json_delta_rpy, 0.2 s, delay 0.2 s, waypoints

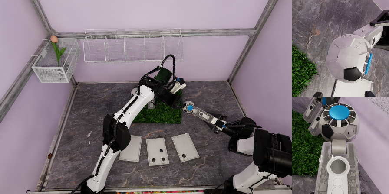R 350 -263 134, 66 74 -7, 62 -50 60, 47. L 391 -111 198, 0 -71 -71, -76 -46 46, 44. Camera -120 67 878, 64 -1 -77, -2 -100 -1

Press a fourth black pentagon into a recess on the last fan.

{"right": {"position": {"x": -0.7, "y": 0.7, "z": -1.0}, "rotation": {"roll": -2.1, "pitch": -1.0, "yaw": -0.8}, "grip": 0.02}, "left": {"position": {"x": -28.9, "y": 50.7, "z": 30.0}, "rotation": {"roll": -2.3, "pitch": -2.2, "yaw": -0.7}}}
